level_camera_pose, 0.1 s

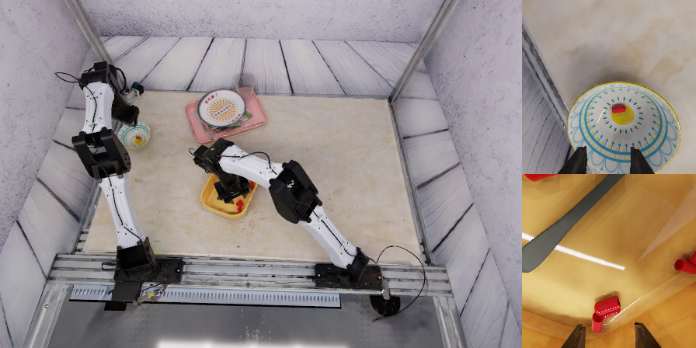R -73 907 409, 16 98 -9, 90 -10 43, 35. L -471 843 682, -5 98 19, 91 13 -40, 30. Camera 951, 1 87 48, 100 -1 0
R482727352516598491590490543035 L382711421495598519591513460030

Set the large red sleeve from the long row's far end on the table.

R481732352512599488590494543034 L382711421495598519591513460031
